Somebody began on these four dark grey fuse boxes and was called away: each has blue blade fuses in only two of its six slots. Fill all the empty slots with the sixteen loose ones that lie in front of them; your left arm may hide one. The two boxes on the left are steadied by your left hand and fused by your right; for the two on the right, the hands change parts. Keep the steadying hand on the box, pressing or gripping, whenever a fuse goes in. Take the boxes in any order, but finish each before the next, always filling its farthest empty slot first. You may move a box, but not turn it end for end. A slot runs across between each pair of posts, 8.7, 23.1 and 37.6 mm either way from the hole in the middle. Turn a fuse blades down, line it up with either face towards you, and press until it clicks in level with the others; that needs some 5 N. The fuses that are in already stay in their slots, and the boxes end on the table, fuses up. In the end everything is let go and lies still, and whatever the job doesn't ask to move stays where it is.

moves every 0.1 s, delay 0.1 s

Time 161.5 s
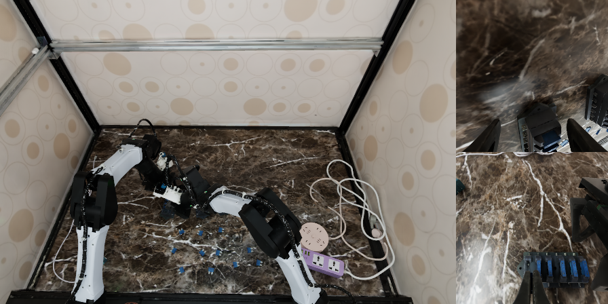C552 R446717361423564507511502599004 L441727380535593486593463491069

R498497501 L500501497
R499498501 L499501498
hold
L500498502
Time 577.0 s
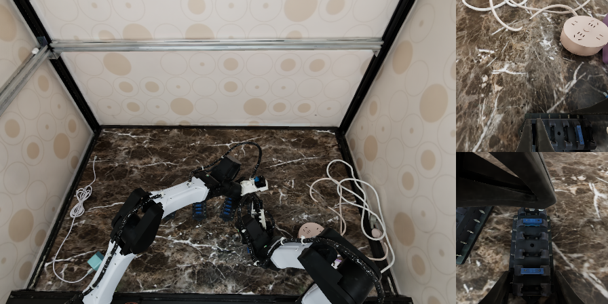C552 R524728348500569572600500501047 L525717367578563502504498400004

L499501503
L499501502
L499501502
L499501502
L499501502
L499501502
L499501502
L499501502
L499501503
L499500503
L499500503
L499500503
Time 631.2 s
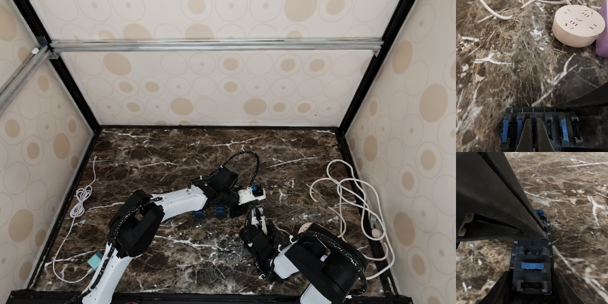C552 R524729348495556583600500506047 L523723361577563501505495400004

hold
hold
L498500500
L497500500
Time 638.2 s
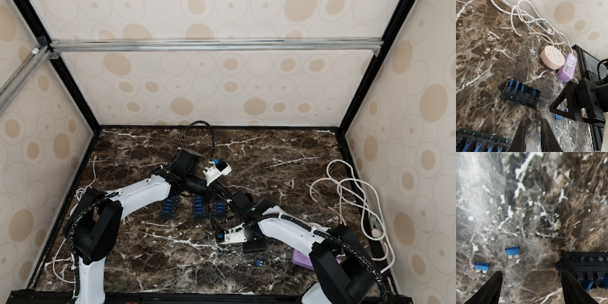C552 R518721333498599510487490599064 L500701361588548494521451416015

R504519484491497499500 L494496493491499498500
R505518484491498499500 L495497494493500498500
R505516483491498499500 L495499494494500499500
R506514483491498499500 L496500495496501499500
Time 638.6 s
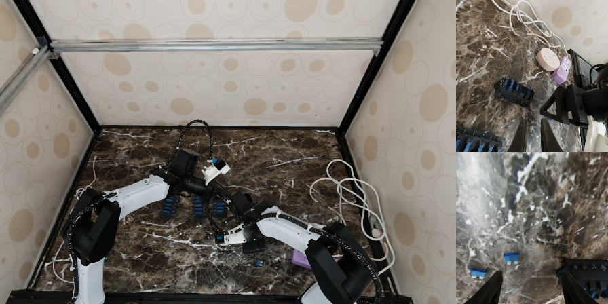C552 R517723333497599510485490598064 L500700360588546492522444420015

R507513483491498498500 L496500495497501499500
R507512483491499498500 L496500495
R507512483491499498500 L496500496
R507511483491499498500 L497500497
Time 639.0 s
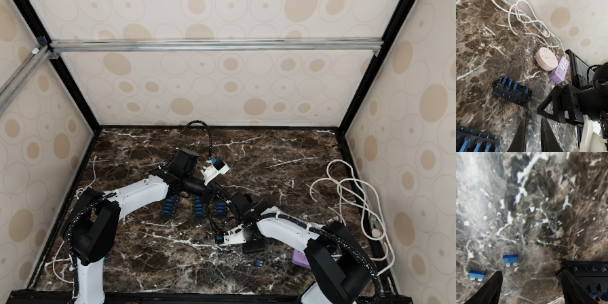C552 R517723333497599510485490598064 L499700359589545491521442421015

R506510485492499498500 L499500498
R505506488494499499500
R504503492496499499500
R503501495
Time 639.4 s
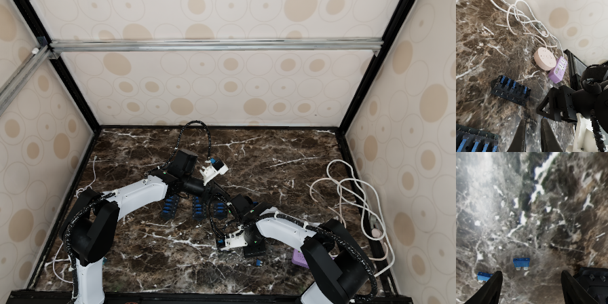C552 R519726330498600504484496599064 L499699359589545490521442421015

R501499498
hold
hold
hold
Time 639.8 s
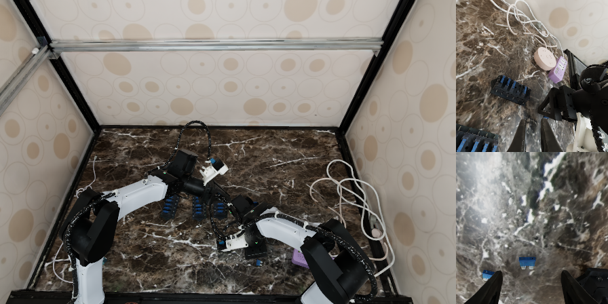C552 R519726329498600502484498599064 L499699359589545490521442421015

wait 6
R499501502500502500494
R500503502499503499494
R501506500498503498489
R502508499497503498489
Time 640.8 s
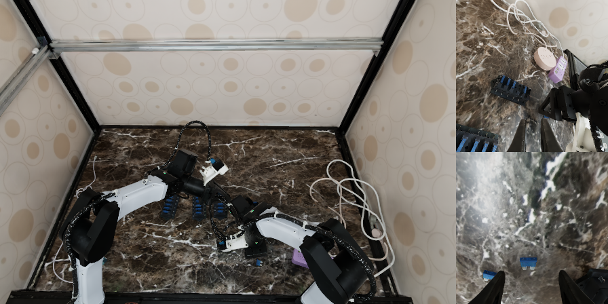C552 R519727329499600501484499599057 L499699359589545490521442421015

R502508498497503498489
R503508498497502497489
R502507498498502498489
R502506498498502498491
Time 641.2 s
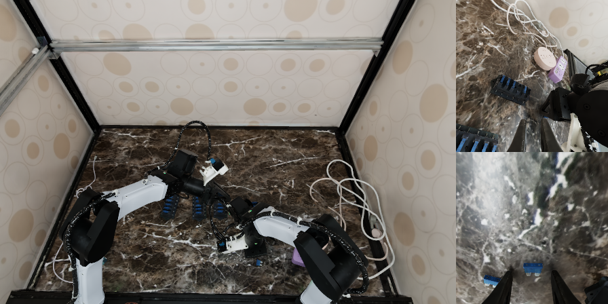C552 R520730328502600497484503599040 L499699359589545490521442421015

R502504499
R502504499
R502503499
R502503499
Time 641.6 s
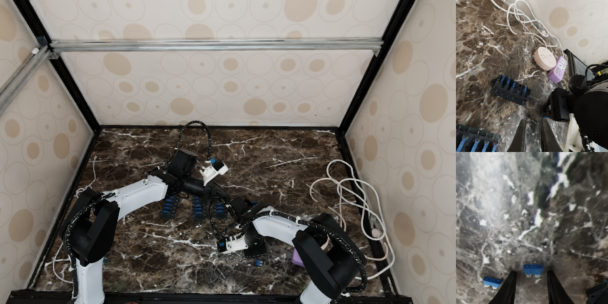C552 R520730328502600497485503599034 L499699359589545490521442421015

R502503499
R502503499
R502503499
R502503499
R502503499
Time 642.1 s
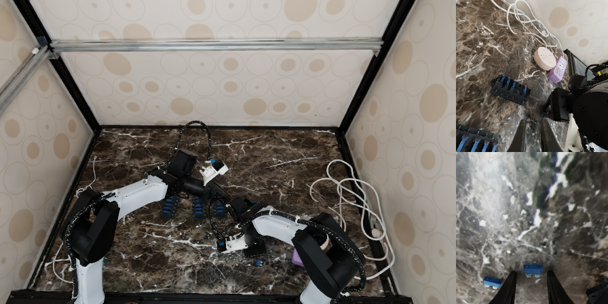C552 R520730328503600496486504599034 L499699359589545490521442421015

R502503499
R502503499
R502503499
R502503499
R502503499500500499494
R502503499500500499494
R502503498499500499489
R502503496499500499489
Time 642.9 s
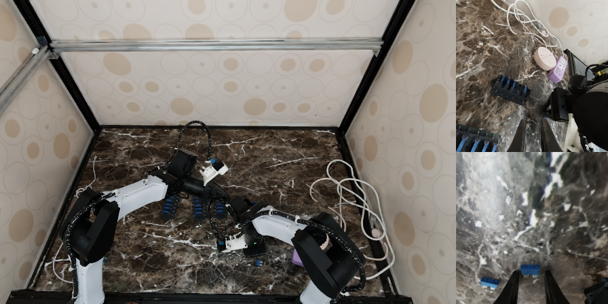C552 R520730329503600498486503599027 L499699359589545490521442421015

R502503495498500499489
R503503493497500499489
R503503493497500499491
R503503493497499499492
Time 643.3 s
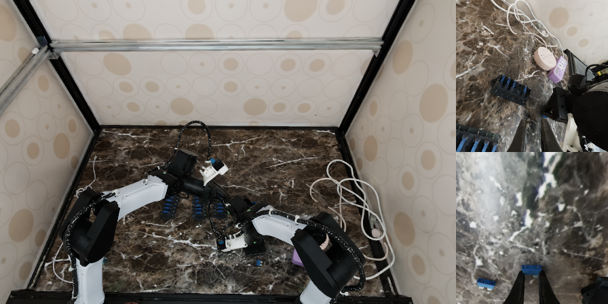C552 R520730329502600499487502599016 L499699359589545490521442421015

R503503493497499499495
R503503493497499499495
R503501493497500499504
R503499493
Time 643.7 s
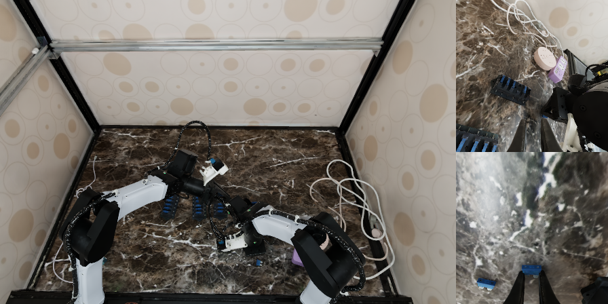C552 R520730329503600499487502599016 L499699359589545490521442421015

R503495493
R503491493
R502486493498500499500
R500481496500501500500
R495475505508509502500
R491469514515517504500
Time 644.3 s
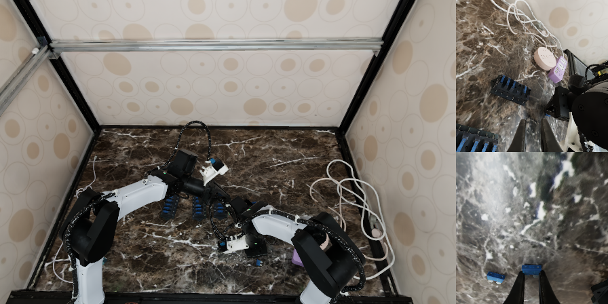C552 R522729327506600495488506599016 L499699359589545490521442421015

R487462525527532508500
R484458533534543512500
R482457539539554520500
R483458542541560527500
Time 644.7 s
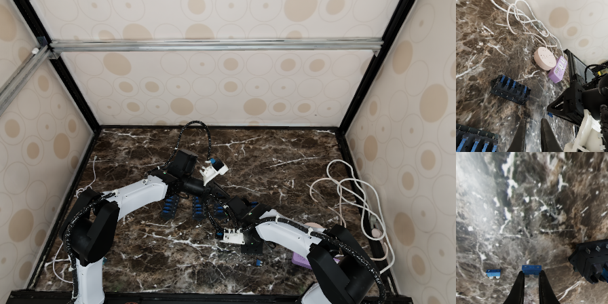C552 R519721331502599514516486598016 L499699359589545490521442421015

R483457544541563535500
R481453548542563543500
R480452546539557546500 L502500498
R481451544536550547500 L504500496500501500500
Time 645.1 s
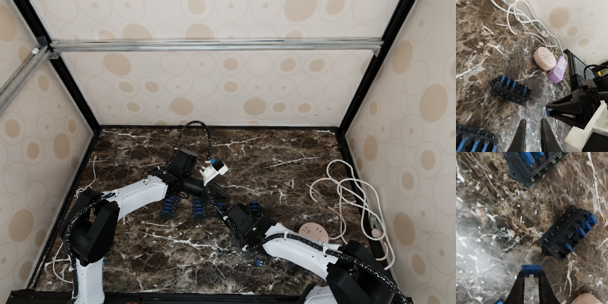C552 R516715337497589546569468565016 L499699359589545490521442421015

R484456535529536539500 L509500489500503500500
R486461528523525531500 L514499484500505500500
R489465520518515522500 L515499483500505500500
R490469515514509516500 L513499485500505500500
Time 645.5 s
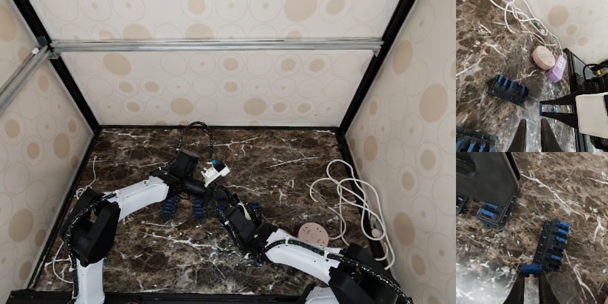C552 R514711343495576564593480532016 L501700357589545488519442421015

R492472512512505512500 L507499492
R493474510511504510500 L503499498
R493475510511503509500 L502498499
R493475509510503508500 L502499499
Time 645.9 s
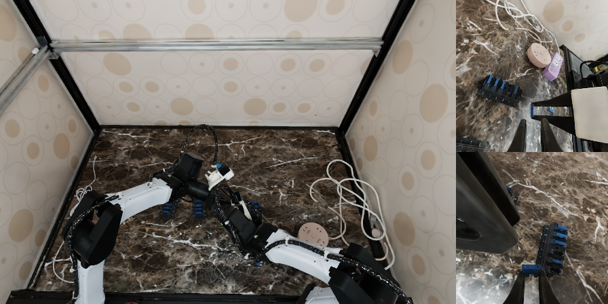C552 R513710345494574567595484527016 L502700354588545486517442421015

R493478508509502507500 L502498499
R495485506506501505500 L502498499
R497492505504500503500 L502498499
R498496502 L502498500
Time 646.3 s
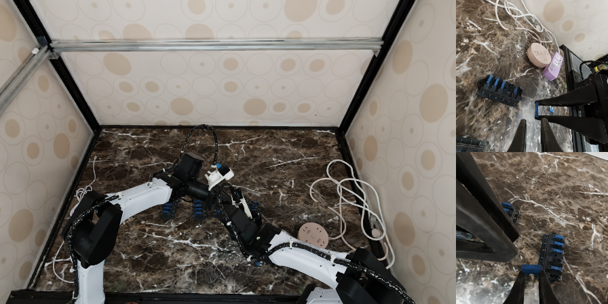C552 R511705346491568573596488524016 L502700354588545486517442421015

L502498500
L502498500
L502498500
R501502499 L502498501
R501502499 L501498501
R500502499 L501498501
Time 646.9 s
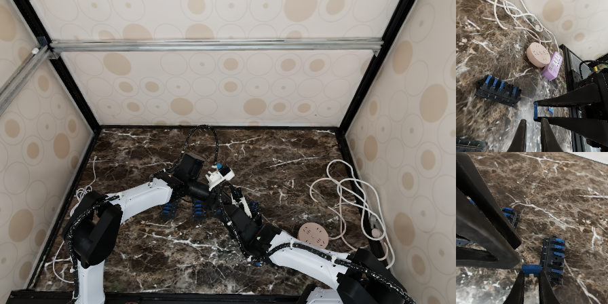C552 R511704347490567574597489523016 L503700354588545485517442421015

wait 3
L504501500
L507502499
L513504497
L517507497500500501500
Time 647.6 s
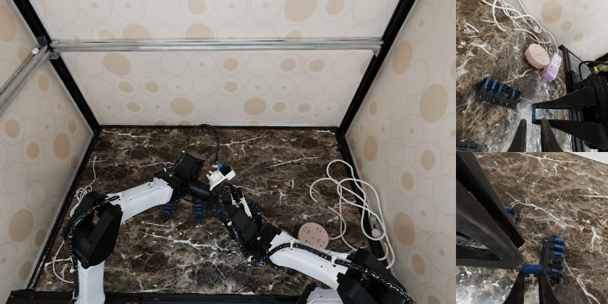C552 R511704347490567574597488523016 L504699353588545485516442420015

L517511498
L514514500
L508515501499497502500
L504514503499497502500
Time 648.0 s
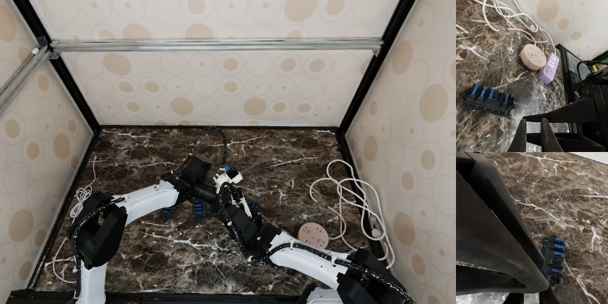C552 R511704347490567574597488523016 L509699351588545483514443419015

L501513503499497502500
L500514502498497502500
L500514502498498502500
L499514502498498502500
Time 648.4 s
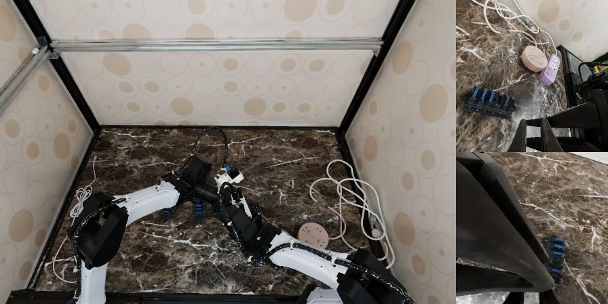C552 R511704347490567574597488523016 L510699351588545484514444419015

L499515501498498502500
L499514501498498502500
L499514501498498502500
L499512500498498502500
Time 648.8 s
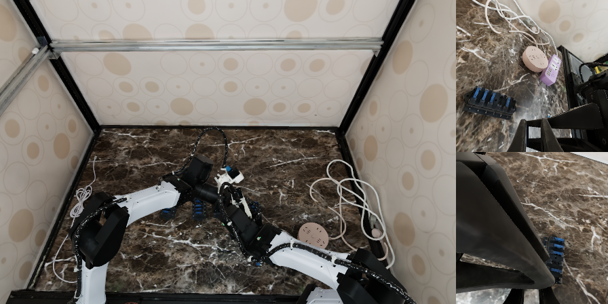C552 R511705347490567573596488523016 L510700351588545485515444419015

L499508499
L499504499
R499499501 L499501498
R499499502 L500500498
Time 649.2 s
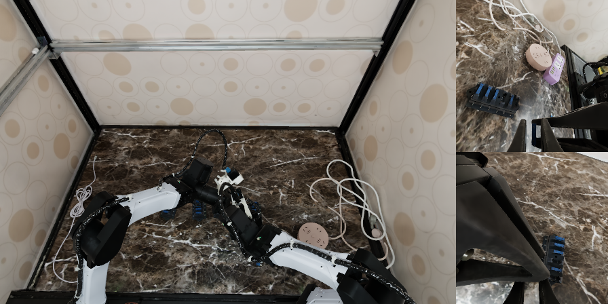C552 R511705346490568573596488524016 L510702352588546486517443420015

R499499502 L500501498
R499498502 L500500498
R499498501 L499500498
R500498502 L500500498
R500498502 L500500498
R499498501
R499498501 L500500498
R499498501
R500498501 L500500498499501500495
R500498501 L500500498499501500495
R500498501 L500500498499501500493
L500500499500501500494
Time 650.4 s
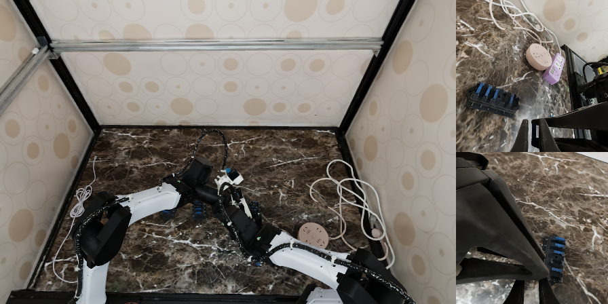C552 R511705346490568573596488524016 L510703352588546486517443420009

L500500499500501500495
hold
hold
hold
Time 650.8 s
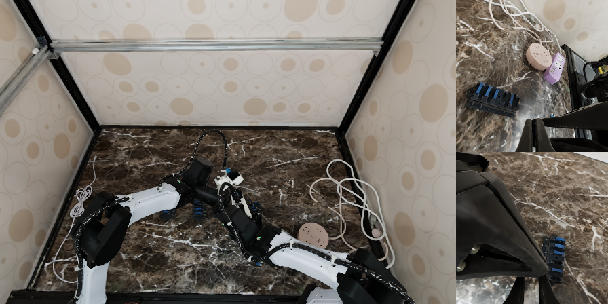C552 R511705347490568573596488524016 L510703352588546486517443419004

L500500499499500500504
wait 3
R500500500500500500540
R500499500500500500540
R500500500500501500540
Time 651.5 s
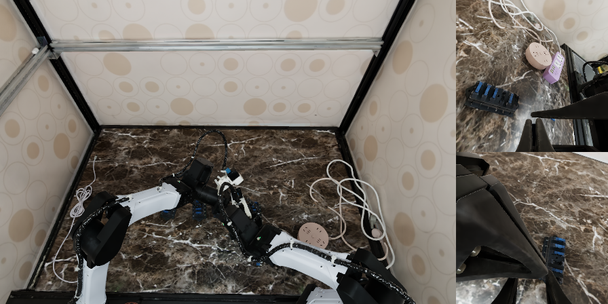C552 R511705347490567573596489524042 L509703351587546485517443420004

R501500500499501500521 L501498502
R501501500499501500513 L501498502
L500498503
L500498503
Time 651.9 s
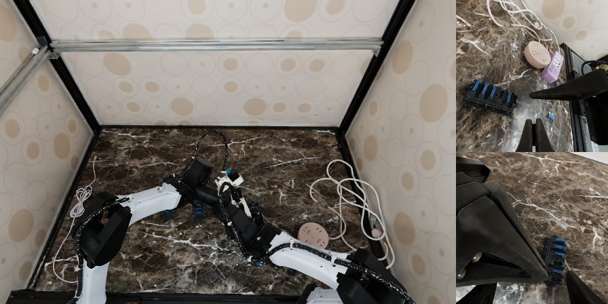C552 R511704347489567573596489524074 L509703351587546485517442421004

L500498503
L500498503
R501501496 L500497504
R502502493 L500496504
R505504489 L500495506
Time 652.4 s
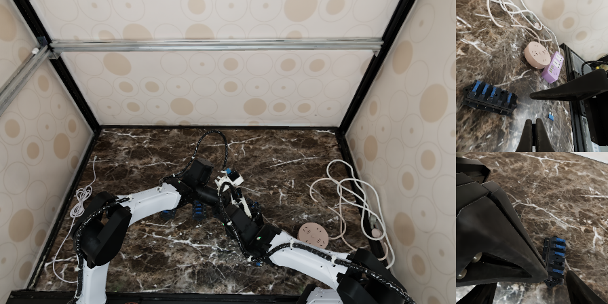C552 R511704347489567573597489524075 L510703351587546485517442420004

R507506485501501499500 L500493507503500500500
R513512484503502500500 L504495509507501501500
R520521485504504500500 L508497511512502502500
R524527490507507502500 L513503513517503503500
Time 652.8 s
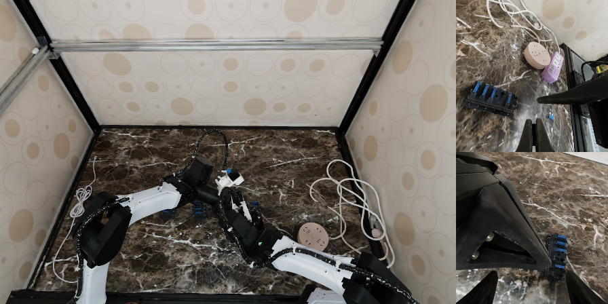C552 R511705343489565575597491523075 L510702351587546485516443419004

R523526495510508504500 L516508513522503505500
R522524498513509507500 L518512513524503506500
R521522500515510509500 L519512514526503507500
R518519501515509510500 L518512517527504507500
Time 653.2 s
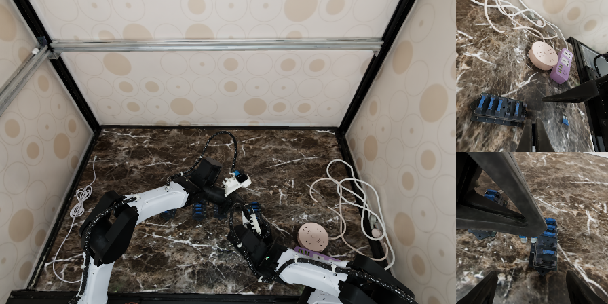C552 R519715341493560580598491515075 L515705353585551488513458410004

R516518502514509509500 L518511519528504507500
R511512505512507509500 L517511518527504507500
R507507508510505508500 L515511517526504508500
R504504510508503507500 L512509514522503507500
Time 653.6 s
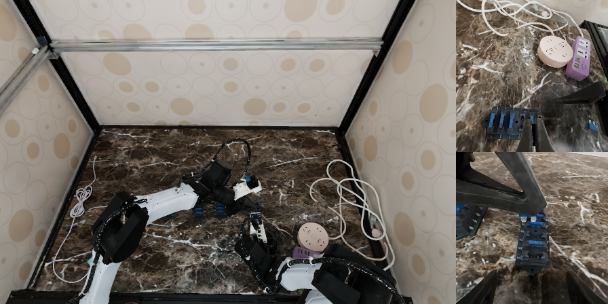C552 R524723341496552586600495508075 L521710355582557495509479403004

R504505511505502504500 L509508513519502506500
R504507510503501502500 L504507510513500504500
R503510509 L502506509510499502500
R501511507 L501504507507499501500
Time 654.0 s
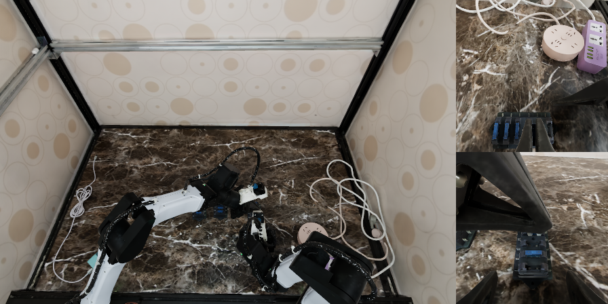C552 R524724344498547588600499503075 L524714356579562500506493400004

R500510507 L501505505506499501500
R498506505501497500500 L500507503505499501500
R498504504501497500500 L500507503505499501500
R497503502501497500500 L500505504504499501500
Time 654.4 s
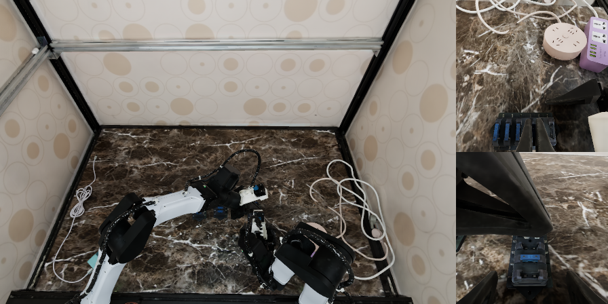C552 R525727347498547588600499502075 L524715356579562501505495400004

R499502501 L500502506504498500500
R499502500 L500501507504498500500
R500503499 L500501506504498501500
R501504498499498499500 L500501506504498501500
